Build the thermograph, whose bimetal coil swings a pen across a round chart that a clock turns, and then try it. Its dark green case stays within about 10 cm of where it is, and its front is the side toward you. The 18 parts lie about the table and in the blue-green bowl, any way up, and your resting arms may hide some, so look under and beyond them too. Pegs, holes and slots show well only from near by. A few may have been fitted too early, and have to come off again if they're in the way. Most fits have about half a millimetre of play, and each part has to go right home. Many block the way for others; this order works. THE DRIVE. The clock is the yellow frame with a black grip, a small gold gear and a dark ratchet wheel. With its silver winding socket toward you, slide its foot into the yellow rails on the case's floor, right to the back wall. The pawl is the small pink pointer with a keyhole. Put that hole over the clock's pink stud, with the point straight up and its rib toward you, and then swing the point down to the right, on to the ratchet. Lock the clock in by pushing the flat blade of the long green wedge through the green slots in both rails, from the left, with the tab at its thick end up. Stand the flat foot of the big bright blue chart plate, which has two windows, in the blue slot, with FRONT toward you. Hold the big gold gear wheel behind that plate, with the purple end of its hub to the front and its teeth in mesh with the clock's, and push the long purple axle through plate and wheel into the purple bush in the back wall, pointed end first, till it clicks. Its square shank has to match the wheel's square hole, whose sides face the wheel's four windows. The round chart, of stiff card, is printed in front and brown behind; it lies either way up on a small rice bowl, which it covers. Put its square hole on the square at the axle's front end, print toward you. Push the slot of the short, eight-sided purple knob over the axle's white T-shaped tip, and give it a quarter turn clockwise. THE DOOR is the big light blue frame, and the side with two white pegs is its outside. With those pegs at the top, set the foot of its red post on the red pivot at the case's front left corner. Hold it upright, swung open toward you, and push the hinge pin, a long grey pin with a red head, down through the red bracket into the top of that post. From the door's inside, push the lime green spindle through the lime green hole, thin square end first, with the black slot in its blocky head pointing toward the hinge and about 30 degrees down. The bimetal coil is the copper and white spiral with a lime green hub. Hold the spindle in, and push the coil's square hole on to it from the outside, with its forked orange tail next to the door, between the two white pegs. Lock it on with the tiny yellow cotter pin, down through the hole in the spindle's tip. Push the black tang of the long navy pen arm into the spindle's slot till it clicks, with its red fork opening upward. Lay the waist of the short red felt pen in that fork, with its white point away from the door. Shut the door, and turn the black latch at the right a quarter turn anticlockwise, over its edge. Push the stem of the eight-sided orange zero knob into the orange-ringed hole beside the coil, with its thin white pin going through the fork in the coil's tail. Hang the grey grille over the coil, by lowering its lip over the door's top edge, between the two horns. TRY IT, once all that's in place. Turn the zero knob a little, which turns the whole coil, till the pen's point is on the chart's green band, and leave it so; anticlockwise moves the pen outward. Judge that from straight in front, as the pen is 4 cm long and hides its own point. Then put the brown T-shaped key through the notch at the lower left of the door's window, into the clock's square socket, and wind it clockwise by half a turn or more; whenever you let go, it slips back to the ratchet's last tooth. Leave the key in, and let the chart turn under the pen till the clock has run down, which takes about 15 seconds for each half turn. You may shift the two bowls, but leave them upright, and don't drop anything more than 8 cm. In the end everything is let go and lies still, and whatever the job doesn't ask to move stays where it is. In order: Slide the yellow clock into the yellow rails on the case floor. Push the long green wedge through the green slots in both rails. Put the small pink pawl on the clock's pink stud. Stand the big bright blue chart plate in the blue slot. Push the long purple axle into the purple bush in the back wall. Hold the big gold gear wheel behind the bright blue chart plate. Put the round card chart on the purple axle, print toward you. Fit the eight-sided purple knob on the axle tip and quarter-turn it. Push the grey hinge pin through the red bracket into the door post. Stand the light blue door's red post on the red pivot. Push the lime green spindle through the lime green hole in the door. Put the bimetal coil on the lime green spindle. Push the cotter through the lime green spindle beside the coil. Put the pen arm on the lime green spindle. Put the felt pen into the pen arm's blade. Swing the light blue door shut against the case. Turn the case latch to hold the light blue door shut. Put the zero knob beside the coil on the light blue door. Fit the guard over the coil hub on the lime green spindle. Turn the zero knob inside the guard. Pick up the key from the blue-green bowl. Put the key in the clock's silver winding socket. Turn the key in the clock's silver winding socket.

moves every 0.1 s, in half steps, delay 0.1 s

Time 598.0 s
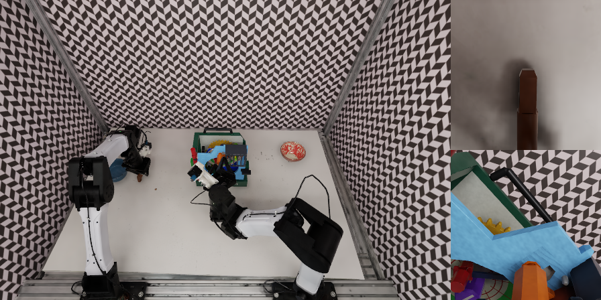C550 R494662370497500600562422502046 L406714389502600505598499479036

hold
hold
hold
hold
R500500500500502500460 L500500500498502501463
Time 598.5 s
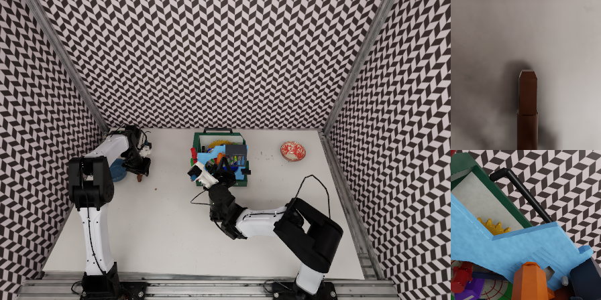C550 R494662370497500600562422502047 L406714389502600505598499479036

R500500500501502502460 L500500500498502501463
R500500500500502500474 L500500500498502501485
R502500499500500500480 L500500500498500501491
R502500499500500500480 L500500500498500501491
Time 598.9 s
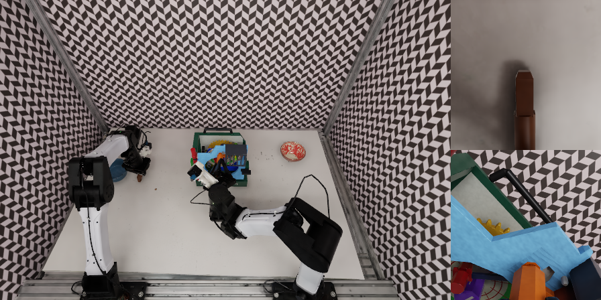C550 R493662371497500600563422502021 L406714389502600504598499479009

R502500499500500500480 L500500500498500501491
hold
hold
hold
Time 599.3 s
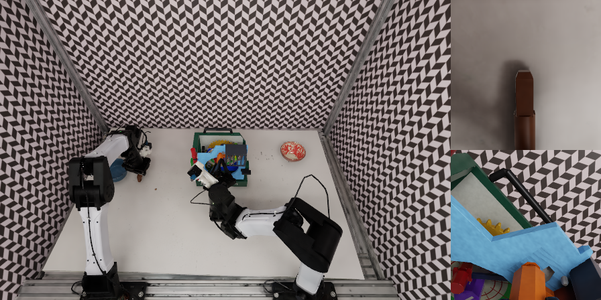C550 R493662371497500600563422501021 L406714389502600504598499479009

hold
R501500502501500486490 L500474500
R503500503501500473490 L500450500
R501500502501500462490 L506422498
R501500502502500456490 L512404492
